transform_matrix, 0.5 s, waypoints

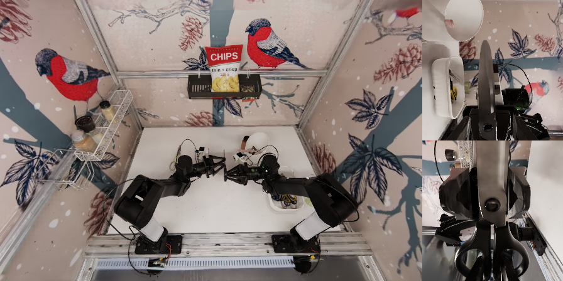R 233 0 205, -7 100 0, -1 -1 -100, 15. L 299 15 209, 30 -95 0, 1 0 100, 41. Camera -148 70 883, 65 0 -76, -1 -100 0
right matrix: 0.998 -0.014 -0.067 0.233 0.067 -0.005 0.998 0.000 -0.014 -1.000 -0.004 0.205; gripper: 0.015
left matrix: 0.954 0.008 0.301 0.299 0.301 0.002 -0.954 0.015 -0.008 1.000 0.000 0.209; gripper: 0.041

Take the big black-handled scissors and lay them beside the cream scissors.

right gripper: 0.000
left matrix: 0.952 0.012 0.307 0.304 0.307 -0.006 -0.952 0.011 -0.010 1.000 -0.010 0.206; gripper: 0.000
